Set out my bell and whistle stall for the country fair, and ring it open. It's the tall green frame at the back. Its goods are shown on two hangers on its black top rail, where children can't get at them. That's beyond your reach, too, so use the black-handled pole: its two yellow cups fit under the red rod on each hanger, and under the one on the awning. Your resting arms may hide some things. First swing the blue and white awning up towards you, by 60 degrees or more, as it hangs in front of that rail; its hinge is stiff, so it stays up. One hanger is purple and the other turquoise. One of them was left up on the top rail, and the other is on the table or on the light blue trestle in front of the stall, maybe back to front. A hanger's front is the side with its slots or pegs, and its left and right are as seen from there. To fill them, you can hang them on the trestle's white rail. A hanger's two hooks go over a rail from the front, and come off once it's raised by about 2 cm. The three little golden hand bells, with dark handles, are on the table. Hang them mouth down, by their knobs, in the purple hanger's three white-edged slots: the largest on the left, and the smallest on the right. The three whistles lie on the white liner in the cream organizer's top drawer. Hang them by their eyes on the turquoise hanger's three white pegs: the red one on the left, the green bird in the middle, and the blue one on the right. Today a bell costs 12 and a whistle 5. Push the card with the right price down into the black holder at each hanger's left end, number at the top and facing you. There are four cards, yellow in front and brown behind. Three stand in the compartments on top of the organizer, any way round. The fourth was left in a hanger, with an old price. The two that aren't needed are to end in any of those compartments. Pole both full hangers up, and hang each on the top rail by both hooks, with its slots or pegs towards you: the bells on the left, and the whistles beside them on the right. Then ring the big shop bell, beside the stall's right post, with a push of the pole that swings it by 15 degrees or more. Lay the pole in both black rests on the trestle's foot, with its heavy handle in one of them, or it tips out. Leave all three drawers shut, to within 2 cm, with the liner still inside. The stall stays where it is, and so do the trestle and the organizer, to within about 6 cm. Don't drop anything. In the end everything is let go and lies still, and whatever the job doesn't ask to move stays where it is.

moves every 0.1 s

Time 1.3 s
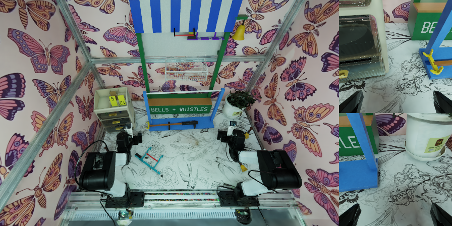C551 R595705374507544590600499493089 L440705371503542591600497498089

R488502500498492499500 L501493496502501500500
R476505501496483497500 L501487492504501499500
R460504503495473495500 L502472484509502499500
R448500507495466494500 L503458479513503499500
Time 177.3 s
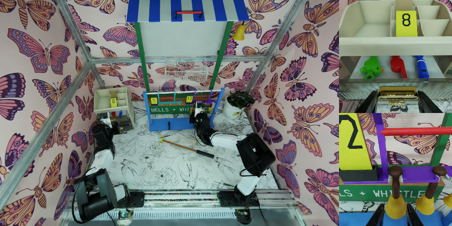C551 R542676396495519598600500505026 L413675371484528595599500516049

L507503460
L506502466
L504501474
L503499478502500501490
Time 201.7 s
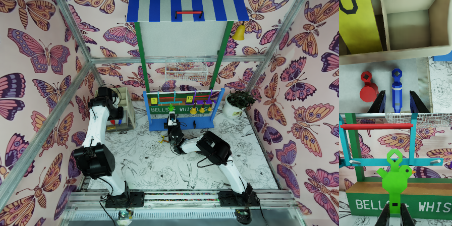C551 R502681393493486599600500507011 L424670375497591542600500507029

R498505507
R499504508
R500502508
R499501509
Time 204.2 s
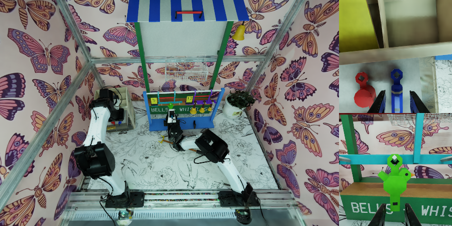C551 R502683399493487599600500507022 L424674375498592540600500507029

R501499488 L500509502503500501500
R501500483 L500506502504499501500
R503501481 L499502501504499501500
R501500480 L499498501504499501500
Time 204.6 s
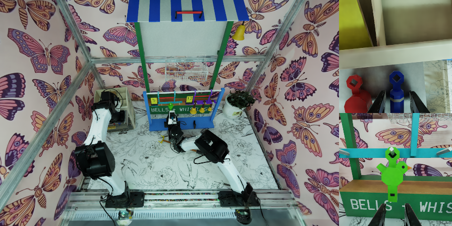C551 R503685397493487599600499507022 L424678375498592540600500507029

R500495482 L499499499503499500500
R501492484 L500499498
R502491485501500501500 L500499497
R501491484 L501499496
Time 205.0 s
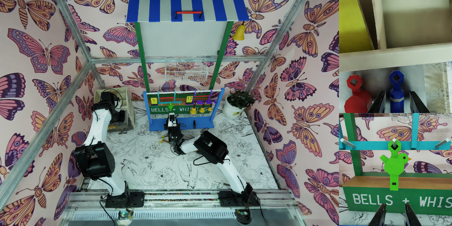C551 R502687394493488599600499507022 L424678376497591541600500507029

R501489484 L501499496
R500484486502500502500 L501499496500499500495
R501481488503500503500 L501499496500499500495
R502480490503501503500 L501499496500499500490
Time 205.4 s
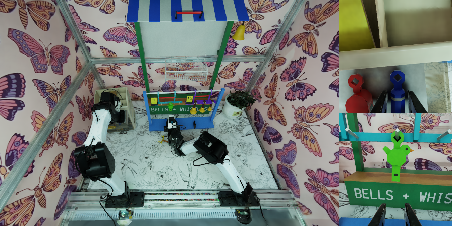C551 R502690392492490599600497508022 L424678375496591542600500508023

R502479491503501503500 L500499497500500500490
R502479491503501503500 L500499498500500500490
R501480491503501503500 L500499499500500500492
R500481493503500503500 L501499500500500500492
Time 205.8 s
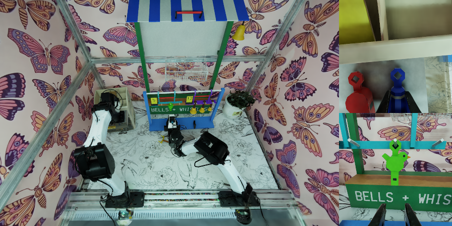C551 R502686391493488599600500507022 L424678375496591542600500508015

R500489496 L501499500500500500495
R502498499 L500499499500500500505
R501504500
R501504501
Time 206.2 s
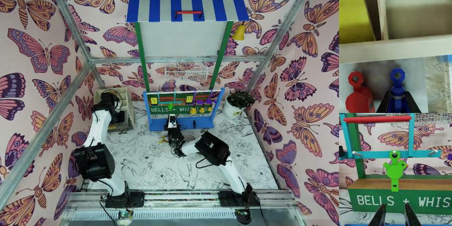C551 R502684390493486599600501507022 L424678375496591542600500508015

R500502501
R500502501
R500502501
R500502501
R500502501
R500502501
R500502501
R500502501
R500502501
R500502501
R500502500
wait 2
R502505495498494498500 L501491498499500500500
R503508491497488497500 L501482495497500499500
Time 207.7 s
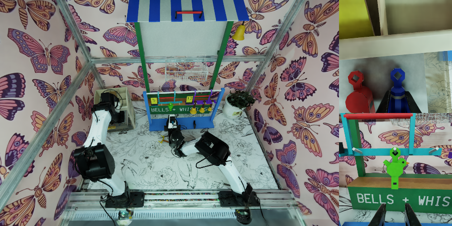C551 R503686389491489599600498509022 L424677374496591541600500508015

R513513479493481494500 L501464503502498500500
R520511472491476494500 L501451514509496501500
R531512463488472493520 L514456519516495502500
R534515459487469493520 L529465518521495502500
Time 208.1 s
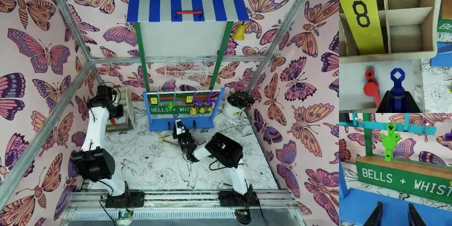C551 R514693380471503596595489530036 L426664376495587550599500511015

R535521455485468491512 L549472515526497502500
R533526453484468491500 L559471515533497502500
R530527452484468491500 L562473520536496502500
R528528451484467491500 L561475524538495501500
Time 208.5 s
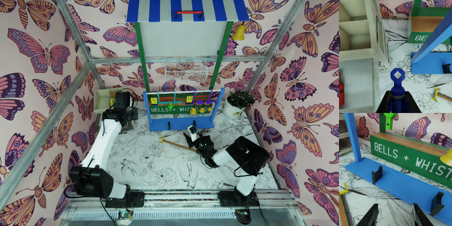C551 R530700367449523583583487554042 L448660375495572569600501506015

R528529451484468490500 L556479528537493500500
R528530449484468490500 L552481528536493499500
R528528449484469490500 L549481527535493498500
R529527450485470491500 L546480525535493497500
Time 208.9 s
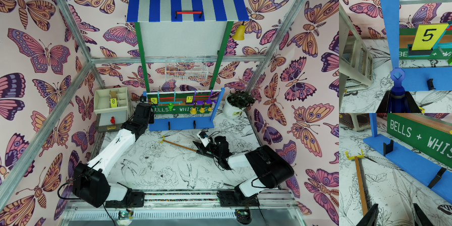C551 R544706356435539566567489573042 L468662378495552585600502504015

R526525452486472492500 L544481523533493496500
R523525452486474493500 L543487522531494496500
R518524453486475494500 L540492521528494497500
R517521456487477495500 L539493518527495497500
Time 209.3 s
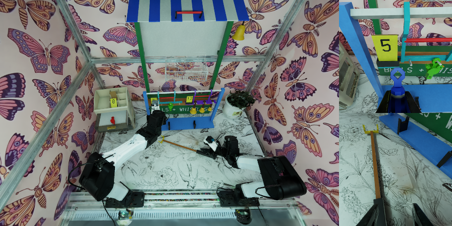C551 R554712346429552548552493585042 L483664382495530595600500505015

R516513465490480497500 L537491516526495498500
R516506473493482498500 L536491513526496498500
R511503483496486499500 L535492512525496498500
R507503490497489500500 L534493510524496498500
